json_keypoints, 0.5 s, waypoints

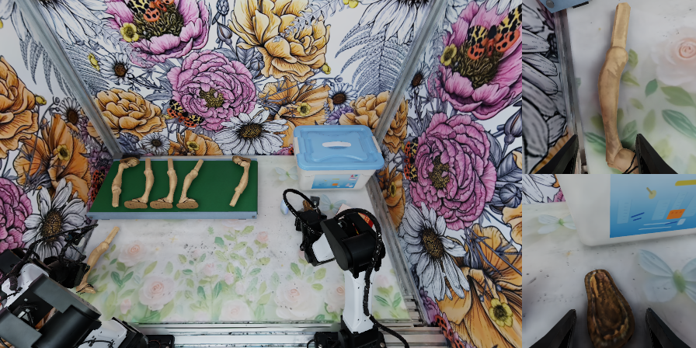R 445 -248 19, 90 -17 -40, -18 -98 0, 63. L 214 529 81, 53 7 -84, -17 -97 -19, 54. Camera -104 -49 901, 65 -1 -76, -1 -100 0
{"right": {"points": [336.3, -228.4, 66.3, 452.2, -207.2, 18.7, 437.1, -289.2, 18.6]}, "left": {"points": [150.8, 520.2, 182.5, 208.3, 493.3, 74.2, 220.5, 564.7, 88.0]}}

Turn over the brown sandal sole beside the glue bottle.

{"right": {"points": [338.9, -228.2, 60.9, 455.3, -208.0, 13.9, 439.1, -290.7, 13.8]}, "left": {"points": [150.9, 520.4, 182.5, 208.5, 493.4, 74.2, 220.6, 564.9, 88.1]}}
